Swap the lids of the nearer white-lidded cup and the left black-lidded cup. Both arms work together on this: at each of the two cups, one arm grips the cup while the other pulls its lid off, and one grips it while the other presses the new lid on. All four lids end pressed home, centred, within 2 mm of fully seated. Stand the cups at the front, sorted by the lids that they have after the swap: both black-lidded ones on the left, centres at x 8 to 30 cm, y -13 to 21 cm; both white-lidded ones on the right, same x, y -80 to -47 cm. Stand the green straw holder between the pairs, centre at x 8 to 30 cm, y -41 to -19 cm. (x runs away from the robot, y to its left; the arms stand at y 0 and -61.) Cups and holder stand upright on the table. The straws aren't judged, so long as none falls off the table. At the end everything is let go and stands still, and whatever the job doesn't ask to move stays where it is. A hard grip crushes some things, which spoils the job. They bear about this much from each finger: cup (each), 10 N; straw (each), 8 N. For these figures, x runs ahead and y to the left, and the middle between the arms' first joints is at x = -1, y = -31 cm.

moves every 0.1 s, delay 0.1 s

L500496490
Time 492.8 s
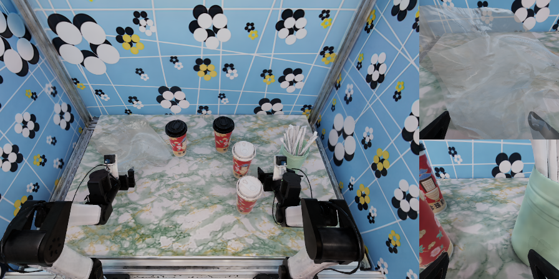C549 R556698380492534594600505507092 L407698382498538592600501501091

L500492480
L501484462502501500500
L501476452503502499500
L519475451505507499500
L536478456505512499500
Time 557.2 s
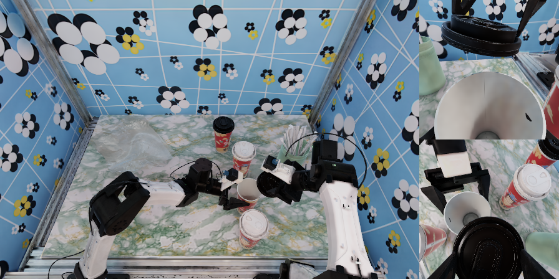C549 R545665345451578539544483588072 L531685347598517488488498401079

R495497497
R502497498500503499500
R503497499500503499500
R503497499
R502497499
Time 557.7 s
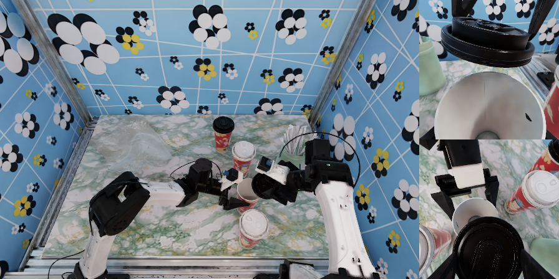C549 R542665344450578537542485590072 L531685347598517488488498401079

R502497499
R501497499
R501498499
hold
hold
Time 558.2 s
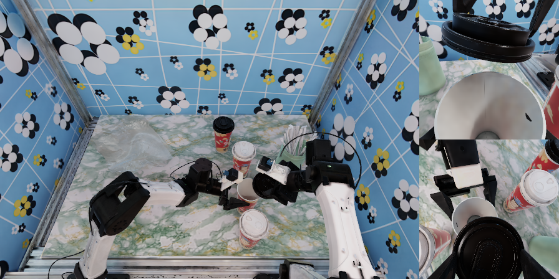C549 R543665344451578538543484589072 L531685347598517488488498401079

hold
R489503502499493500500
R479505504499487499500
R472509506497482499500
R470513507496481499500
R477514506496485499500
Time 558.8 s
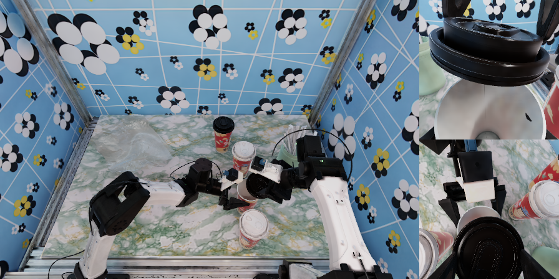C549 R537666344447579530533486593072 L531685347598517488488498401079

R482513504496488499500
R490509503498493499500
R495505503499495500500
R498503502500497500500
R498503501
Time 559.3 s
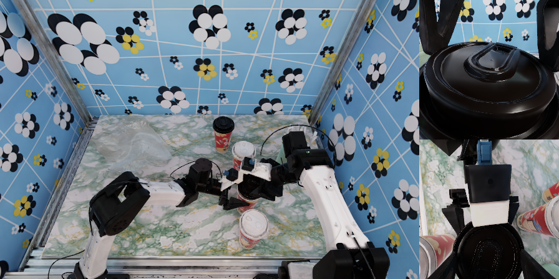C549 R532669346445581521523491597072 L531685347598517488488498401079

R498503501
R498503501
R498503501
R499502500
hold
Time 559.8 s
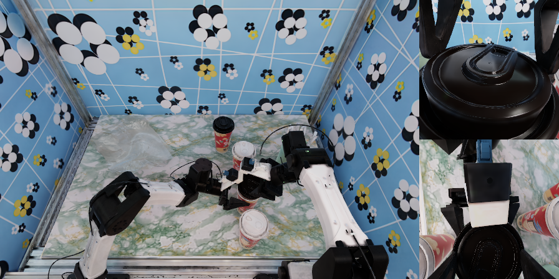C549 R532669346445581520521491597072 L531685347598517488488498401079

hold
hold
R498501500
R496501500498500501500
R496504500497501501500
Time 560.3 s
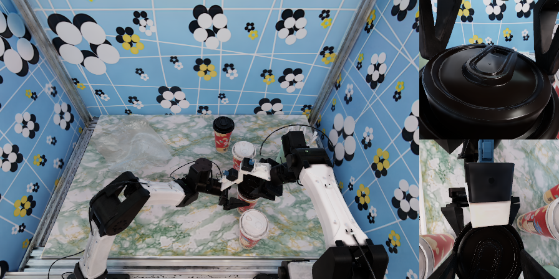C549 R531669346445581520521490597072 L531685347598517488488498401079

R498507500495502501500
R499508500494503501500
R500510499494503501500
R500512498493503500500
R501515496492503499500
